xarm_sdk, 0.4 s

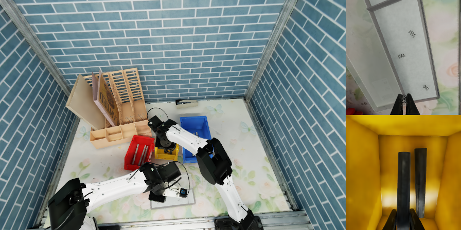R 382 -8 45, 20 4 -98, -14 -99 -7, 14. L 144 15 64, 3 -10 -100, -97 24 -5, 4. Camera -61 -36 888, 62 -2 -79, -6 -100 -2
right.set_servo_cartesian([382.1, -8.2, 45.2, -176.1, -11.0, -8.8])
right.set_gripper_position(136)
left.set_servo_cartesian([143.7, 15.2, 63.7, -177.2, -4.9, -104.4])
left.set_gripper_position(34)

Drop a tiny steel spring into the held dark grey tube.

right.set_servo_cartesian([354.9, -4.0, 133.1, -165.0, 2.1, -19.8])
right.set_gripper_position(0)
left.set_servo_cartesian([158.2, 23.2, 118.5, -169.7, -22.3, -97.8])
left.set_gripper_position(9)
